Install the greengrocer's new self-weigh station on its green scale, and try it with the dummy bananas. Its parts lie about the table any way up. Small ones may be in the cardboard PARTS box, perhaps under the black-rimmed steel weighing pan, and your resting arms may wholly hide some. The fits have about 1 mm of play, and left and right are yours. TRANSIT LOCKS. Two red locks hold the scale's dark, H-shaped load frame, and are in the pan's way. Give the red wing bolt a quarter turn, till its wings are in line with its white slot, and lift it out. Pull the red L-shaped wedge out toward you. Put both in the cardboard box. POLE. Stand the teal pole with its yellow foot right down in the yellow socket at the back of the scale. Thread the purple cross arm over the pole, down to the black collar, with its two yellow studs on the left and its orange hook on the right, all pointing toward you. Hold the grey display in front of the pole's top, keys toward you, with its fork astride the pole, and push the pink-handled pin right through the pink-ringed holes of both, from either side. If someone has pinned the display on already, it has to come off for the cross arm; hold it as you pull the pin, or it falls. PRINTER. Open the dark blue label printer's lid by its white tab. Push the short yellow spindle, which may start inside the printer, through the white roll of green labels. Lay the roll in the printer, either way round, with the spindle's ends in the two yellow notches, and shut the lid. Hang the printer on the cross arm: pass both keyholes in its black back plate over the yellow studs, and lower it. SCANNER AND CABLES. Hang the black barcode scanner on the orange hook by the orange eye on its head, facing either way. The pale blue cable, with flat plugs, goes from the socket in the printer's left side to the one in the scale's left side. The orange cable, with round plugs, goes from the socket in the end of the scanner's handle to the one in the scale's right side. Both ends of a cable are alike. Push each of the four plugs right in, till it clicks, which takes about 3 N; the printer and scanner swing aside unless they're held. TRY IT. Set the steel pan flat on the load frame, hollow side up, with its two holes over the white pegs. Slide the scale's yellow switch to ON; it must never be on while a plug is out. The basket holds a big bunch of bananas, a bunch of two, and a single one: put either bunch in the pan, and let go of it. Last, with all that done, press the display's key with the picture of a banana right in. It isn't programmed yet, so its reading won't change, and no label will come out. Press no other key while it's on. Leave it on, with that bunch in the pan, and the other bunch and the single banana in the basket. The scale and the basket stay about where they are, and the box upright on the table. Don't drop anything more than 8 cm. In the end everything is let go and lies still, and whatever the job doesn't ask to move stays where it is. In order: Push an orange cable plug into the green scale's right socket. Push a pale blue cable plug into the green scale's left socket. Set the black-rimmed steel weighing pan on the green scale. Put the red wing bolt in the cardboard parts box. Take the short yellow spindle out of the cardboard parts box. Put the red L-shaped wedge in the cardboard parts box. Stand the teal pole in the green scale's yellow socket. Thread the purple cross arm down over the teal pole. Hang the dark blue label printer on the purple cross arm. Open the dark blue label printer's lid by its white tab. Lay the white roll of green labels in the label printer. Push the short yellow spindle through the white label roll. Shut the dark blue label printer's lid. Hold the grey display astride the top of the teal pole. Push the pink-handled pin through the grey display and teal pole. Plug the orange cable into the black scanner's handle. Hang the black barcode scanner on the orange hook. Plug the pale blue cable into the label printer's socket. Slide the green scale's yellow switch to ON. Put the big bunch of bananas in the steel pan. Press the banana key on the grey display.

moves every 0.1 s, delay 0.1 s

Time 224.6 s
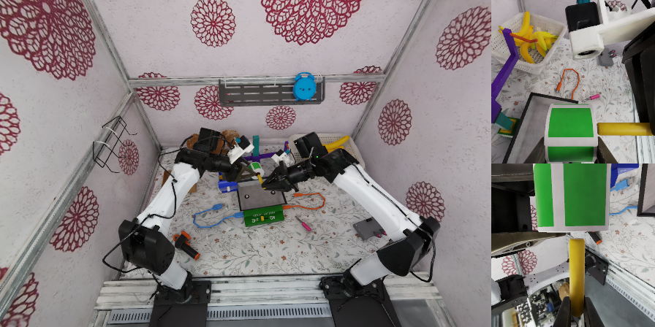C549 R514637346416554495554584500011 L507638364585550516527484405040

R497500507
R498502506
R498501505
R499501504500499499490
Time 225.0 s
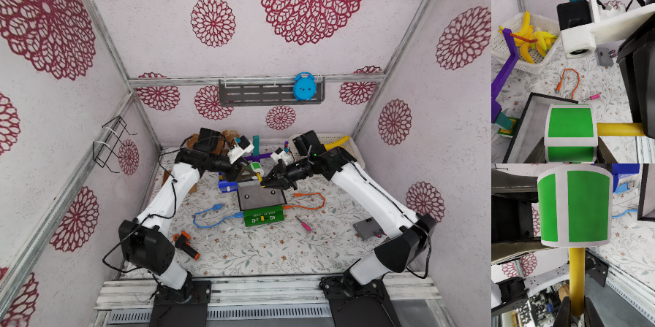C549 R513637348416554495554584500011 L507638364585550516527484405040

R499501504
R500501502
hold
hold
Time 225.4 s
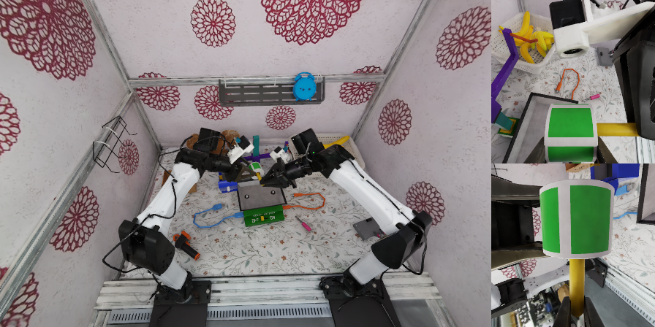C549 R513637349416554494554584501011 L507638364585550516527484405040

hold
hold
R499501503500500500509
R498502506
R498502508
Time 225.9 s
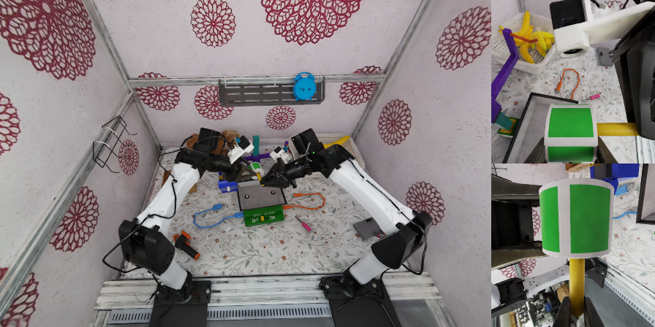C549 R513637350416554494554584501011 L507638364585550516527484405040

R497503509
R498503509
R498503509
R498502508
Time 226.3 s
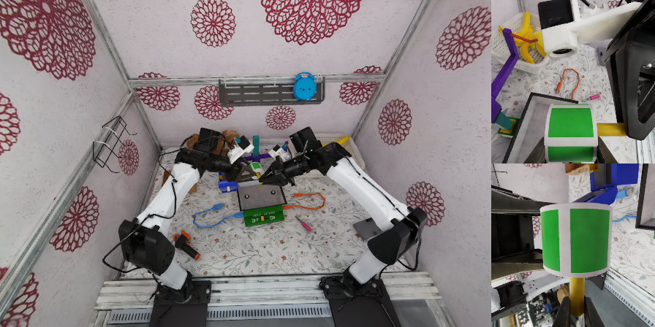C549 R512638353416554495555584501011 L507638364585550516527484405040

R499502505
R500501502
hold
hold
